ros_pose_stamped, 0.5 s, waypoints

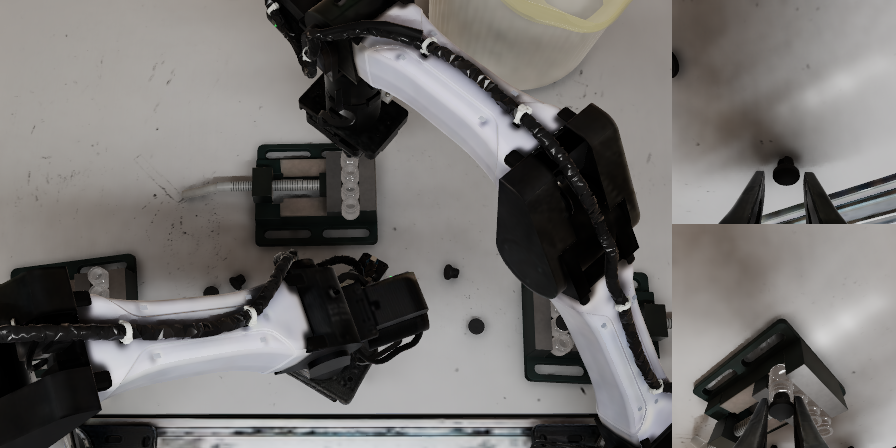R 346 -10 75, -1 0 -100, -63 -78 1, 17. L 99 24 26, 0 0 -100, -51 -86 0, 27. Camera -34 3 878, 33 1 -94, 0 -100 -1
right_pose: {position: {x: 0.3457, y: -0.0101, z: 0.0745}, orientation: {x: 0.943, y: -0.334, z: -0.007, w: 0.002}}
right_gripper: {position: 0.0168}
left_pose: {position: {x: 0.0991, y: 0.0243, z: 0.0258}, orientation: {x: 0.965, y: -0.264, z: 0.000, w: 0.000}}
left_gripper: {position: 0.0268}

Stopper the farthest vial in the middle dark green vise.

right_pose: {position: {x: 0.3455, y: -0.0092, z: 0.0666}, orientation: {x: 0.943, y: -0.334, z: -0.008, w: 0.000}}
right_gripper: {position: 0.0000}
left_pose: {position: {x: 0.0995, y: 0.0235, z: 0.0258}, orientation: {x: 0.963, y: -0.268, z: 0.002, w: 0.000}}
left_gripper: {position: 0.0277}
